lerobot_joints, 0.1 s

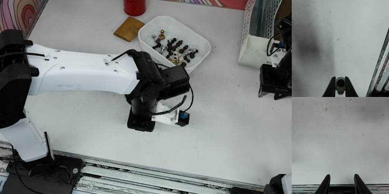R joints 7 91 72 -72 0 7, 271 -271 127, -1 -1 -100, -1 -100 1, 39. L joints -59 97 66 -59 -1 32, 150 55 75, 0 1 -100, -100 0 0, 17. Camera -121 3 717, 48 8 -87, 17 -98 1
{"right_j1.pos": 6.8, "right_j2.pos": 90.8, "right_j3.pos": 71.9, "right_j4.pos": -71.6, "right_j5.pos": -0.1, "right_j6.pos": 6.7, "right_grip.pos": 43, "left_j1.pos": -59.4, "left_j2.pos": 96.7, "left_j3.pos": 65.9, "left_j4.pos": -59.5, "left_j5.pos": -0.7, "left_j6.pos": 31.6, "left_grip.pos": 19}

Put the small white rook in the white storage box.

{"right_j1.pos": 6.8, "right_j2.pos": 90.8, "right_j3.pos": 71.9, "right_j4.pos": -71.6, "right_j5.pos": -0.1, "right_j6.pos": 6.7, "right_grip.pos": 44, "left_j1.pos": -56.9, "left_j2.pos": 97.7, "left_j3.pos": 68.5, "left_j4.pos": -60.2, "left_j5.pos": -1.2, "left_j6.pos": 30.2, "left_grip.pos": 0}
